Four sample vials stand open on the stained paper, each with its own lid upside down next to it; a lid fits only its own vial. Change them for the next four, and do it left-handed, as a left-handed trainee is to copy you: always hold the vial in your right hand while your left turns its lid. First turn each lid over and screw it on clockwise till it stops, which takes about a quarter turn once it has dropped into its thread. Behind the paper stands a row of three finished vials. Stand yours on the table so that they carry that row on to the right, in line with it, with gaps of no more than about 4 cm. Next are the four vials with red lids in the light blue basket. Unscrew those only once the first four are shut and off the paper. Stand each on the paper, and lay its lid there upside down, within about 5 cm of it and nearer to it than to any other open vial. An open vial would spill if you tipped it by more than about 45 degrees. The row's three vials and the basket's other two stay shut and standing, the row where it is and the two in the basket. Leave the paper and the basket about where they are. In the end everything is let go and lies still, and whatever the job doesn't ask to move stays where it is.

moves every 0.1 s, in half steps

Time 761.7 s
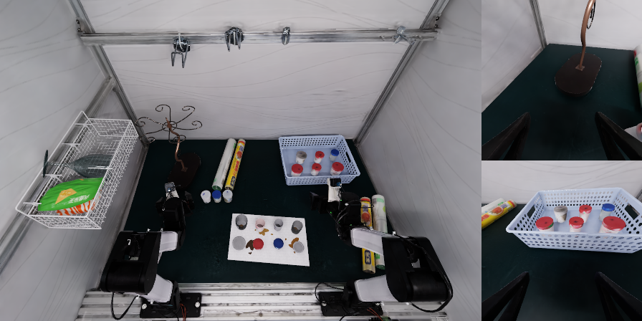C552 R589708366485547587599506514093 L432709364469538587595506531094

R472502485491506501500
R445502471484514504500
R407502449471524508500
R394500435463534510500
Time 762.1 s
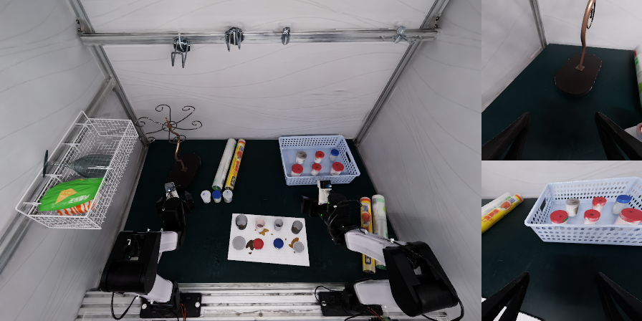C552 R576709361483553583599509514093 L432709364469538587595506531094

R398504430455546510500
R407512426450554506500
R417520419446560504500
R422530416444560501500
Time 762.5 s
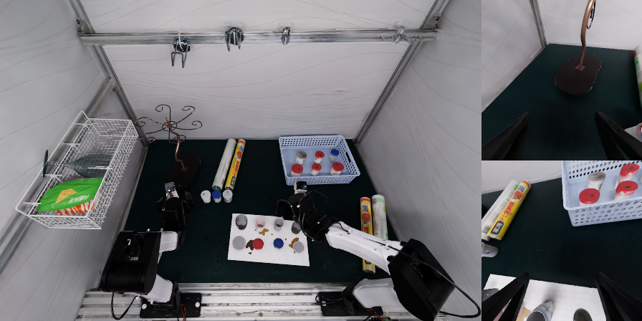C552 R551707352489569571598518498093 L432709364469538587595506531094

R426532410444560498494
R426528408446558497494
R422522406448558496495
R422518406448556496500
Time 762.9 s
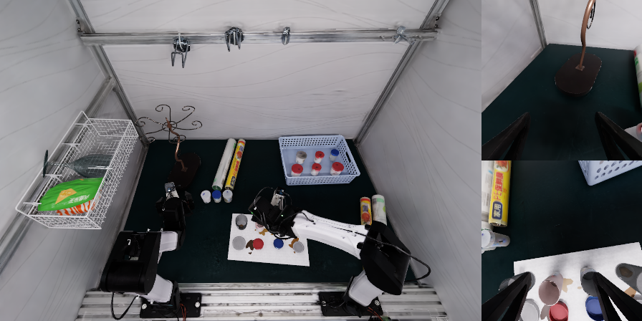C552 R529709341498585553595518474087 L432709364469538587595506531094

R421516404447554494500
R420516400445550495500
R420516400444546494500
R424514397444544494500
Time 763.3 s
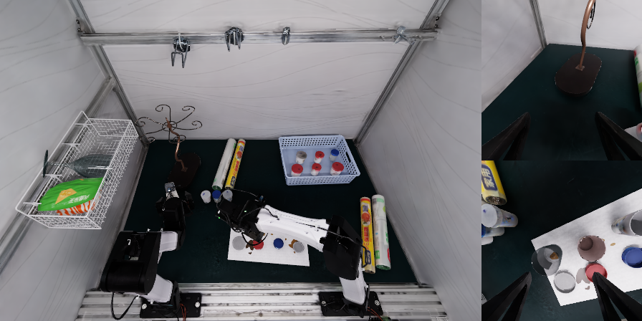C552 R507710330501595532586516452087 L432709364469538587595506531094

R451512412453536489500
R481510425461528486500
R515508445473520483500
R529506465482512481500
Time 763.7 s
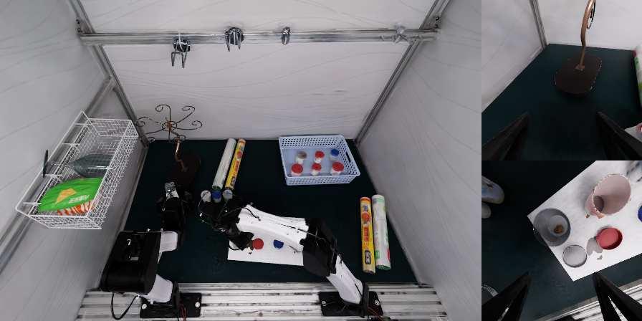C552 R498711322502599517579509440087 L432709364469538587595506531094

R533506474488506484500
R528506480491504484500
R526506484492502486500
R524506485495502486500
